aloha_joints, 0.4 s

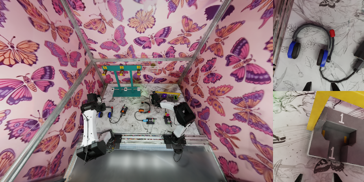R joints 27 104 57 -7 25 8, 413 -171 54, 67 -12 -73, 9 -97 24, 35. L joints 20 61 68 -73 1 4, 217 378 216, 41 11 -91, 27 -96 0, 23. Camera -107 35 872, 63 3 -78, 2 -100 -2
[0.344, 1.068, 1.188, -1.267, 0.024, 0.075, 0.25, 0.475, 1.811, 1.001, -0.129, 0.438, 0.142, 0.39]

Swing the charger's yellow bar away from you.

[0.344, 1.068, 1.188, -1.267, 0.024, 0.075, 0.26, 0.494, 1.777, 0.951, 0.126, 0.495, 0.337, 0.40]
